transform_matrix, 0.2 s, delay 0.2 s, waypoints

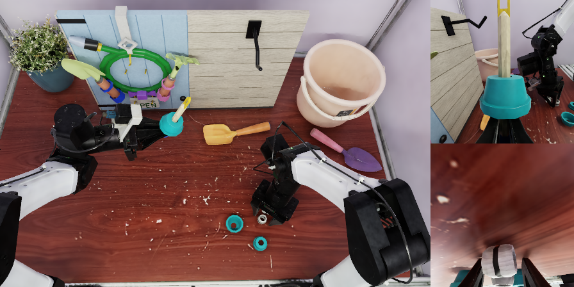R 196 -187 18, -29 18 -94, -58 -81 2, 39. L 342 62 221, 19 -98 -1, -98 -19 -9, 11. Camera -7 -7 861, 44 -6 -90, -2 -100 5
right matrix: 0.763 -0.581 -0.285 0.196 -0.553 -0.814 0.178 -0.187 -0.335 0.022 -0.942 0.018; gripper: 0.039
left matrix: -0.086 -0.978 0.189 0.342 -0.031 -0.187 -0.982 0.062 0.996 -0.091 -0.014 0.221; gripper: 0.011

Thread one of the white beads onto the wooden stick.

right matrix: 0.769 -0.576 -0.277 0.195 -0.544 -0.817 0.189 -0.184 -0.335 0.005 -0.942 0.017; gripper: 0.028
left matrix: -0.089 -0.978 0.191 0.343 -0.023 -0.190 -0.982 0.062 0.996 -0.092 -0.006 0.220; gripper: 0.000
